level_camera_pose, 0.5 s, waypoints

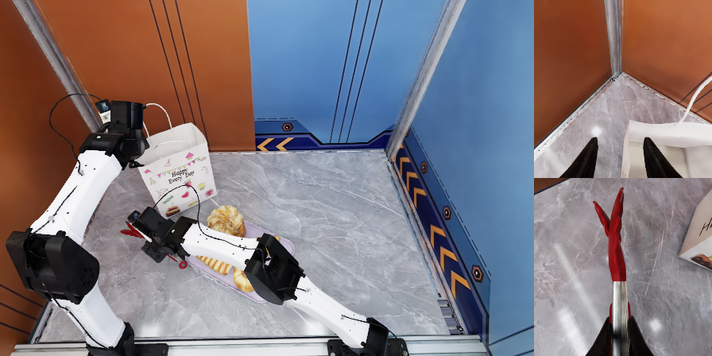R -348 793 432, -54 77 34, 52 -2 85, 14. L -414 541 611, -53 52 67, 78 1 62, 40. Camera 863, -1 75 66, 100 1 0
R413698358446577534552498585014 L397635403447552567578501562040

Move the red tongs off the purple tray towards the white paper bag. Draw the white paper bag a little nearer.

R408703355443577529545499589000 L397635403447553566578500562040
